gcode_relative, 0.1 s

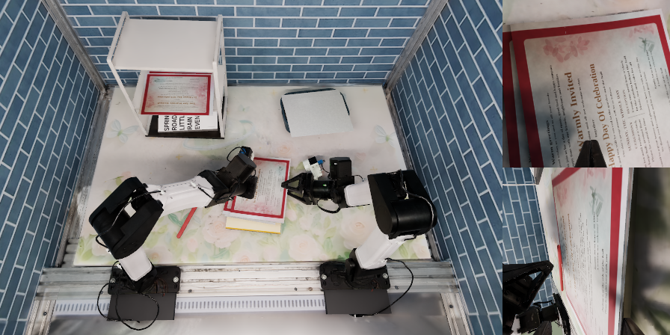R 273 -128 48, 21 89 -41, -10 -39 -91, 51. L 290 -1 60, 44 -39 -81, -36 -90 24, 0. Camera -123 17 963, 46 -3 -89, -2 -100 2

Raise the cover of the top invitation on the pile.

T2 G91 G1 X-0.4 Y0.7 Z-2.6
